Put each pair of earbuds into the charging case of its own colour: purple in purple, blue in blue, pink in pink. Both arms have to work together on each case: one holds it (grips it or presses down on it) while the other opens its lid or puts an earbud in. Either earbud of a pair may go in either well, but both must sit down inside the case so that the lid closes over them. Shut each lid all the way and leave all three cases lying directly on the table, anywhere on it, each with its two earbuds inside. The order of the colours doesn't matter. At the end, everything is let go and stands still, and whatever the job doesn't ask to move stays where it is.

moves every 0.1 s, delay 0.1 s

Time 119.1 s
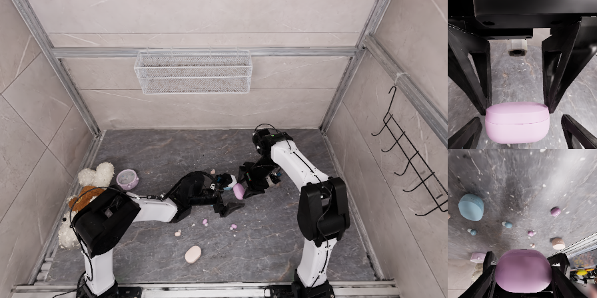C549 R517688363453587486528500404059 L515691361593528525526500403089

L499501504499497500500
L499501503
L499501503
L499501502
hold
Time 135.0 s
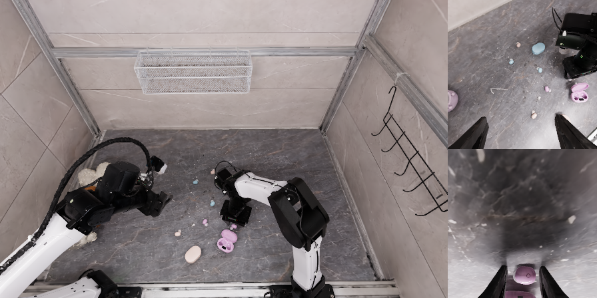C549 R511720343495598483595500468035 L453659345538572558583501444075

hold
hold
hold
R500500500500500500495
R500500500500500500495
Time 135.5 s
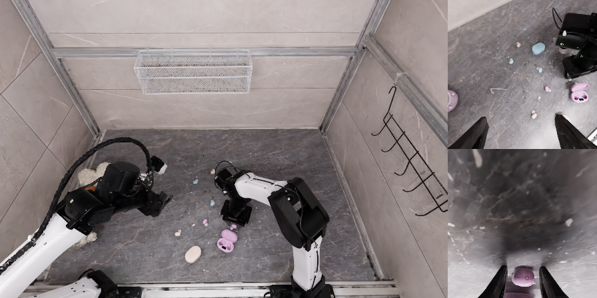C549 R511720343495599484595499468033 L453659345538572558583501444075

R500500500500500500494
R500500500500500500494
R500500500500500500494
R500500500500500500494
R500500500500500500494
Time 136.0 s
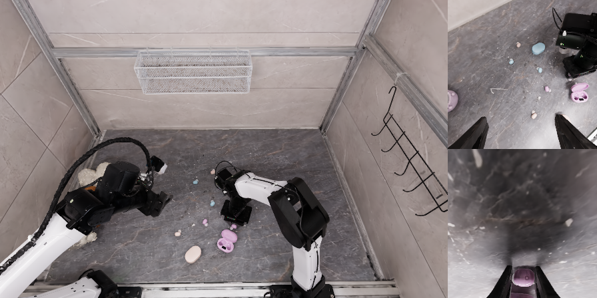C549 R511720343495599484595499468023 L453659345538572558583501444075

R500500500500500500494
R500500499500500500494
R500500500500500500494
R500500500499500500495
R500500500500500500495
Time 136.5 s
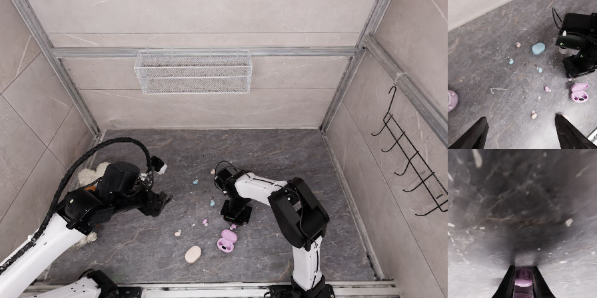C549 R511720343495599484595499468018 L453659345538572558583501444075

R500496499500500500507
R500492499
R499476498502497500500
R498461496504494499500
R494438494510488498500
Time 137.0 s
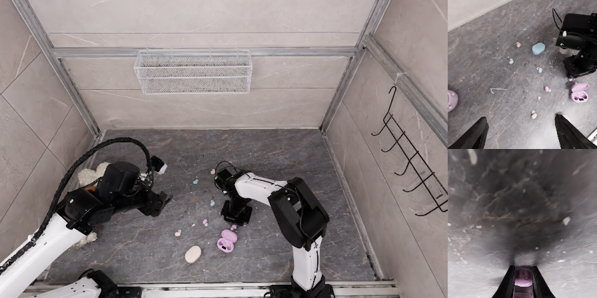C549 R513719342497598482595497469018 L453659345538572558583501444075

R490420495515483498500
R487421489521477498500
R490431485523473496500
R492455479528467496500
R490470481533463497500
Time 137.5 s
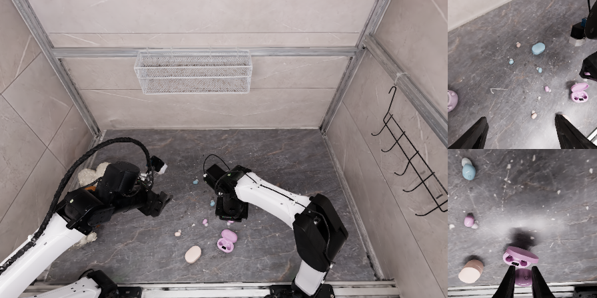C549 R507697338500600503600500494018 L453659345538572558583501444075

R487483482538459502500
R480486487541458508500
R474492494540460515500
R468494498538462519500
R466505503532468521500
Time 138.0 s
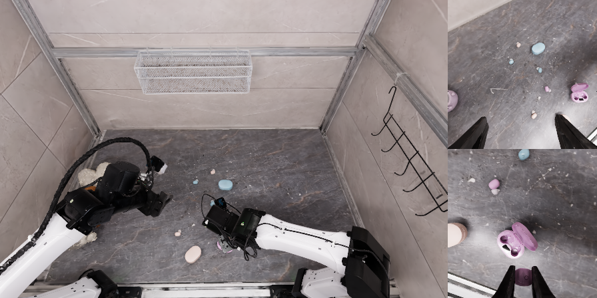C549 R507698324484591539586493550018 L453659345538572558583501444075

R464512505527473521500
R465512508521480521500
R465507509518484520500
R465493511514490520500
R468486511511493518500
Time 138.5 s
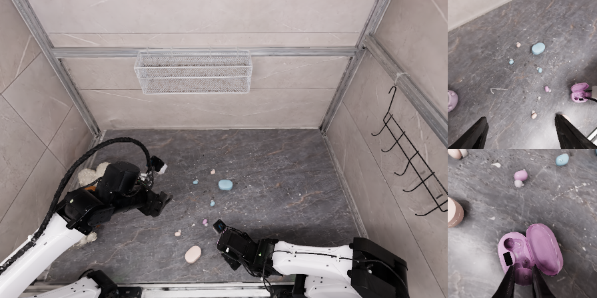C549 R506712323467581548572489569018 L453659345538572558583501444075

R472481509508496515500
R476481507505497513500
R480483504504498511500
R483485503503498509500
R484486502503498509500
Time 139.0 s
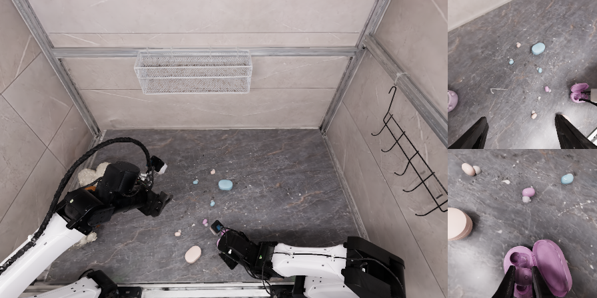C549 R502712324459576551570491571018 L453659345538572558583501444075

R485487502502498508500
R487488502502499507500
R490490502501499506500
R493492501501500504500
R495494501
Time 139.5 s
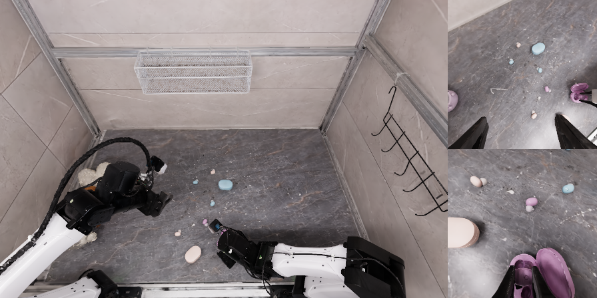C549 R499710325455573551570493571018 L453659345538572558583501444075

R497495501
R498496501
R498496501
R498496501
R498496501
R499497501
R499498501
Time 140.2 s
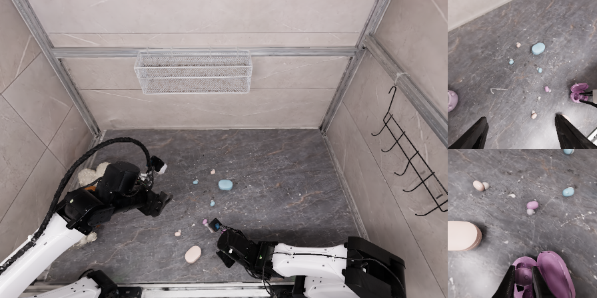C549 R498709325453572552570494572018 L453659345538572558583501444075

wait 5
R501503501
R501504502500499500500
R500509505
R500514506500497499500
R501519505499497499500
R502521503499497498500
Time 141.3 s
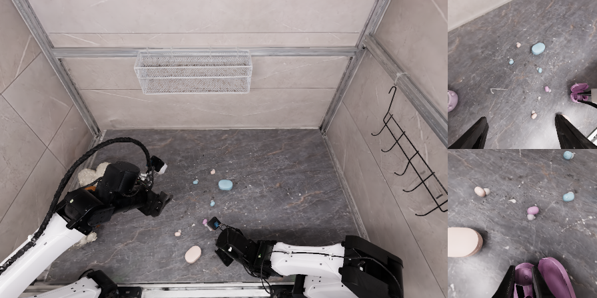C549 R497709327452571552570495572018 L453659345538572558583501444075

R503519500499497498500
R504517499500498498500
R505513498
R506512498
R507511498
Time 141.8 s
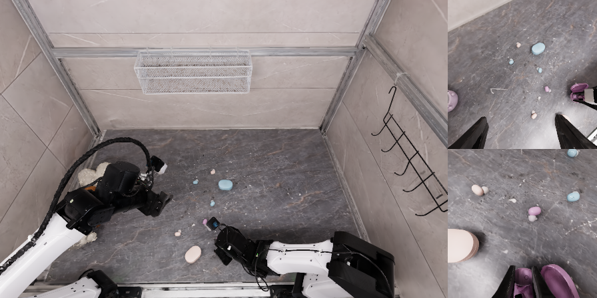C549 R496711328451570551569495572018 L453659345538572558583501444075

R508512497499498497500
R508513497499498497500
R507511498499499497500
R504506499
R504506498
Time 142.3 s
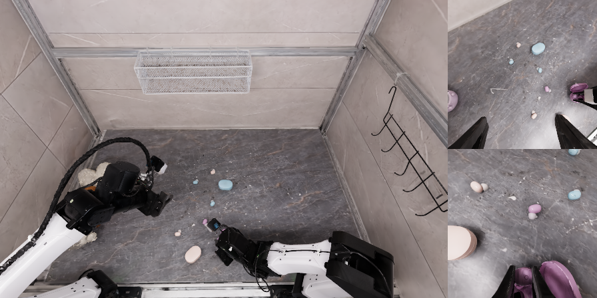C549 R496713328450570551568495573018 L453659345538572558583501444075

R505506498
R505506498
R505505498
R505505498498500497500
R505505498498500497500
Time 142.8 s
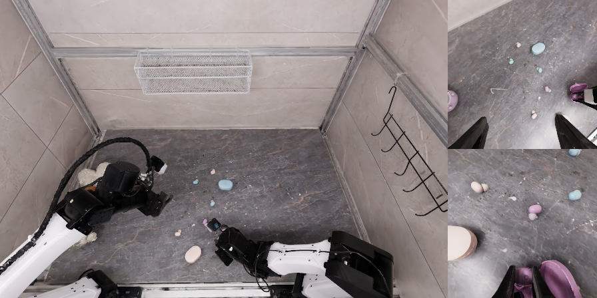C549 R496713328450570551568495573018 L453659345538572558583501444075

R505505498
R505505498
R504505498
R504502498
R504500498
R504494498
R501484500
